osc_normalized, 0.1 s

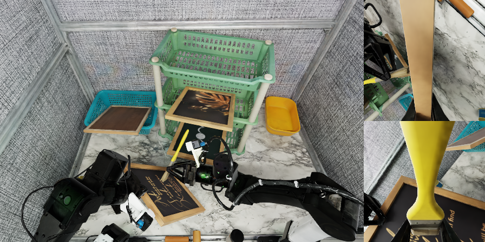R 211 108 230, 25 97 -8, 60 -21 -77, 37. L 118 197 263, 35 -45 -82, -51 65 -57, 14. Camera -127 70 893, 64 0 -77, -1 -100 -1

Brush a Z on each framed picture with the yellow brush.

[0.010, 0.023, 0.006, 0.012, -0.021, 0.018, 1.00, 0.000, 0.000, 0.000, 0.000, 0.000, 0.000, 1.00]
